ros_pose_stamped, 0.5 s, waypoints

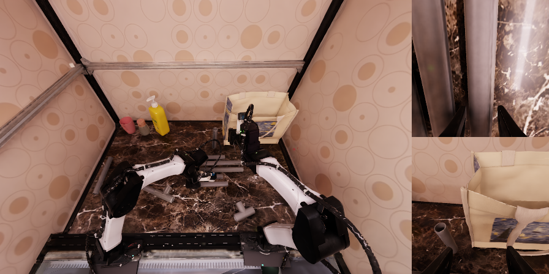R 436 -234 254, 93 0 -35, 1 -100 3, 62. L 266 -24 25, -1 -17 -99, -100 3 0, 37. Camera -55 -51 795, 64 -4 -77, -6 -100 1
right_pose: {position: {x: 0.4361, y: -0.2340, z: 0.2538}, orientation: {x: 0.823, y: 0.013, z: 0.568, w: 0.008}}
right_gripper: {position: 0.0623}
left_pose: {position: {x: 0.2662, y: -0.0237, z: 0.0253}, orientation: {x: 0.694, y: -0.715, z: 0.058, w: 0.062}}
left_gripper: {position: 0.0368}

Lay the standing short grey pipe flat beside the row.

right_pose: {position: {x: 0.4429, y: -0.1983, z: 0.2035}, orientation: {x: 0.763, y: -0.033, z: 0.644, w: 0.027}}
right_gripper: {position: 0.0614}
left_pose: {position: {x: 0.2704, y: -0.0273, z: 0.0830}, orientation: {x: 0.683, y: -0.719, z: 0.112, w: 0.064}}
left_gripper: {position: 0.0374}
